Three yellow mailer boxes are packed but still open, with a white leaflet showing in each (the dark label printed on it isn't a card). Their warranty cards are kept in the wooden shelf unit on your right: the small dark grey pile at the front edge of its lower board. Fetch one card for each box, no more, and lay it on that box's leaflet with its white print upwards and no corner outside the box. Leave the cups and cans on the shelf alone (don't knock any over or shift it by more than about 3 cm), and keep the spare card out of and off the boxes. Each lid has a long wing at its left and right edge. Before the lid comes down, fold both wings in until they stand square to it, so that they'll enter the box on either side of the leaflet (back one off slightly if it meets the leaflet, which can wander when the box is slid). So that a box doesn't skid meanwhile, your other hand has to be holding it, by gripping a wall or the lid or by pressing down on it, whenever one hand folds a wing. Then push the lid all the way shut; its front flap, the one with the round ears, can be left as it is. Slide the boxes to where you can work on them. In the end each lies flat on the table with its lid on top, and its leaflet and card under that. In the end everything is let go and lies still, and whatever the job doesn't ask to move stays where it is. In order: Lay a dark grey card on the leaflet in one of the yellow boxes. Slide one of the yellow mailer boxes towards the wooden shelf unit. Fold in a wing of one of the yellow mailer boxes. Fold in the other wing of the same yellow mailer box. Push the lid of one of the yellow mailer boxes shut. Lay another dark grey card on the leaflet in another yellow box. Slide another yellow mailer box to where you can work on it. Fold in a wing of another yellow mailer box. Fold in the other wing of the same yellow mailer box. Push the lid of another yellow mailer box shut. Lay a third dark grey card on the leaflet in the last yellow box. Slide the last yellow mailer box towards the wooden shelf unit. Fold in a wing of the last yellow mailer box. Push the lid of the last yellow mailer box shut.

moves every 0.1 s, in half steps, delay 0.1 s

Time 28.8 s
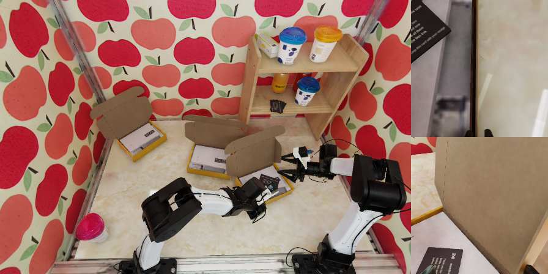C550 R575695373407521529531503595070 L556713338562574526538501407016

R542488467502498494500 L521460499
R540488461505494481500 L513432500501502493500
R529496449503488471500 L507406501502502488500
R514514442497480459500 L488396511502498481500
R510516444496478448500 L478386523503494471500
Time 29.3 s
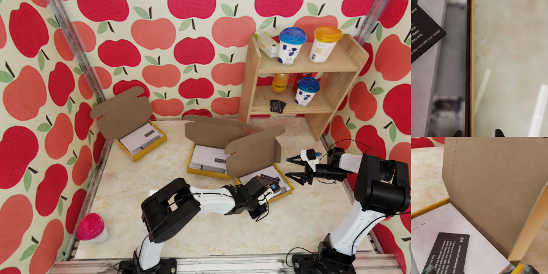C550 R581694368408526529530499596070 L555710337560577524537501407023

R511514452500476440494 L461404535502490463500
R510514456501474439494 L440436539499486460500
R510518462500474438489 L434458536497484456500
R508522465497474438493 L442454535499484450500
R511520468496474435490 L453444539504484444494
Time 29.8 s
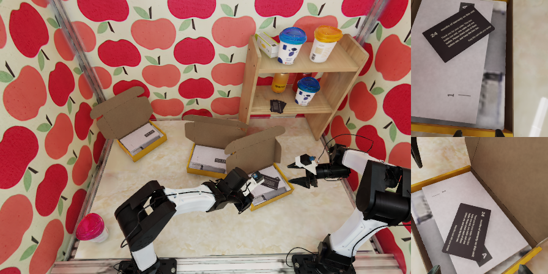C550 R582695361417553518515490598059 L541703343564570531548495412023

R514518470498476436493 L459436541507484441494
R519516474498476436490 L459436544508482440492
R520516475498476436494 L458438545508482440495
R522516477498478436491 L458440548508480440494
R522514479499478435494 L458438551511480439500
